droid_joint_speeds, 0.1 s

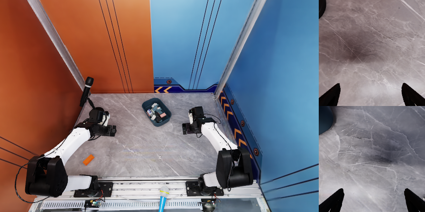R joints 6 81 55 -40 0 1, 322 -269 101, 40 5 -91, 10 -100 -1, 93. L joints -5 78 51 -36 0 0, 317 274 102, 45 -4 -89, -9 -100 0, 93. Camera -126 -61 874, 64 0 -76, -1 -100 -1

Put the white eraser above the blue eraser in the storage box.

[-0.01, 0.03, 0.03, 0.00, -0.01, -0.04, 0.01, 0.00, 0.00, 0.00, 0.00, 0.00, 0.00, 0.00]
